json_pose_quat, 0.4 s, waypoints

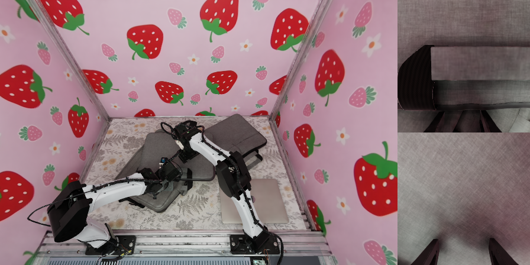R 388 -16 78, 18 12 -98, 61 -79 1, 61. L 256 94 59, 43 3 -90, -3 -100 -5, 36. Camera -92 -88 879, 63 1 -78, 0 -100 -2
{"right": {"position": [0.388, -0.016, 0.078], "rotation": [0.028, -0.941, -0.320, -0.106], "gripper": 0.061}, "left": {"position": [0.256, 0.094, 0.059], "rotation": [0.020, -0.975, 0.019, -0.221], "gripper": 0.036}}

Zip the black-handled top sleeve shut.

{"right": {"position": [0.380, -0.017, 0.066], "rotation": [0.027, -0.942, -0.323, -0.088], "gripper": 0.062}, "left": {"position": [0.259, 0.095, 0.060], "rotation": [0.018, -0.975, 0.014, -0.219]}}
